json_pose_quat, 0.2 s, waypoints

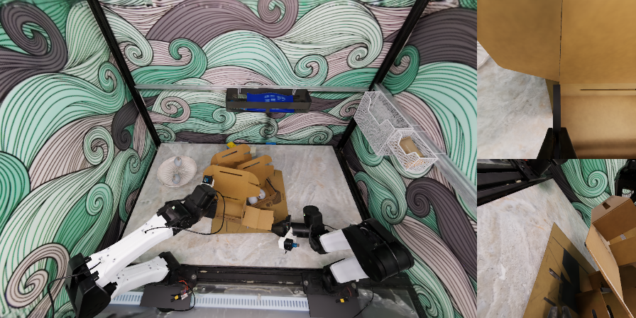R 187 -84 63, 15 94 -31, 62 16 77, 6. L 242 170 171, 66 -13 -74, -19 -98 -1, 6. Camera -139 30 882, 65 4 -76, 5 -100 -1
{"right": {"position": [0.187, -0.084, 0.063], "rotation": [0.137, -0.310, -0.748, -0.571], "gripper": 0.006}, "left": {"position": [0.242, 0.170, 0.171], "rotation": [0.032, 0.928, -0.092, 0.360], "gripper": 0.006}}

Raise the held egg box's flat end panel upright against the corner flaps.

{"right": {"position": [0.197, -0.051, 0.069], "rotation": [0.057, -0.250, -0.759, -0.598], "gripper": 0.005}, "left": {"position": [0.243, 0.167, 0.171], "rotation": [0.036, 0.927, -0.101, 0.360], "gripper": 0.001}}
